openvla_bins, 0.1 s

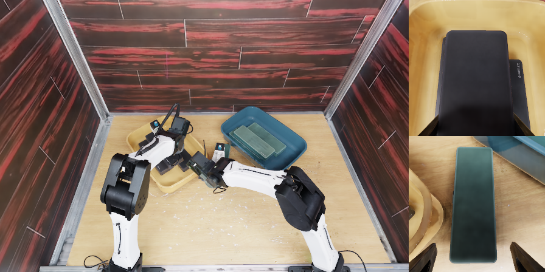R 54 141 955, 13 0 99, 98 16 -13, 84. L -170 49 1000, -39 9 92, 79 -49 38, 68. Camera 896, 0 -63 -78

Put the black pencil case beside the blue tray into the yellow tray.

128 131 131 128 128 128 225 128 129 130 128 128 128 150
